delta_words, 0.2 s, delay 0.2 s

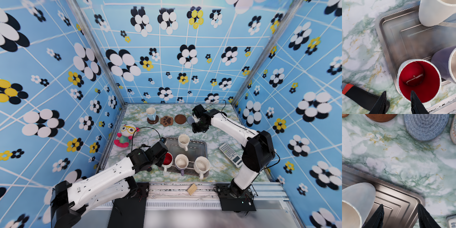R 185 670 396, -8 97 21, 97 3 24, 46. L -74 670 216, 20 89 41, 90 1 -45, 34. Camera 798, 0 77 64, 100 1 0

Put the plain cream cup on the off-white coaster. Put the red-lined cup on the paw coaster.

R left 54 up 27 near 50 tipaway 10 ccw 15 tipleft 2 close 9 L right 2 down 12 away 3 cw 1 open 1
